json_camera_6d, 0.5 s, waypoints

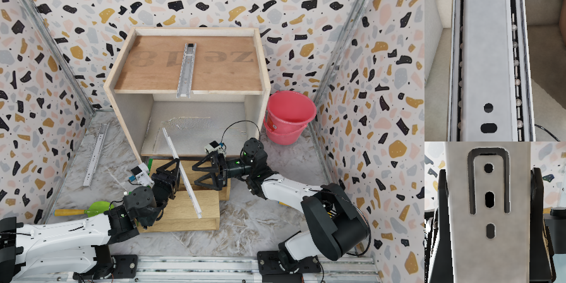R -46 104 722, -98 17 -10, 3 64 76, 81. L -113 78 741, 38 -70 60, 4 -64 -77, 40. Camera 878, 0 -62 -79
{"right": {"position": [-0.046, 0.104, 0.722], "rotation": [-0.195, -0.746, 0.637, 0.028, 0.645, 0.764], "gripper": 0.081}, "left": {"position": [-0.113, 0.078, 0.741], "rotation": [-0.926, -0.313, 0.212, 0.040, -0.638, -0.769], "gripper": 0.040}}

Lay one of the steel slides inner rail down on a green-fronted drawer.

{"right": {"position": [-0.080, 0.104, 0.712], "rotation": [-0.173, -0.766, 0.619, 0.011, 0.627, 0.779], "gripper": 0.080}, "left": {"position": [-0.111, 0.076, 0.737], "rotation": [-0.927, -0.299, 0.227, 0.015, -0.633, -0.774], "gripper": 0.000}}
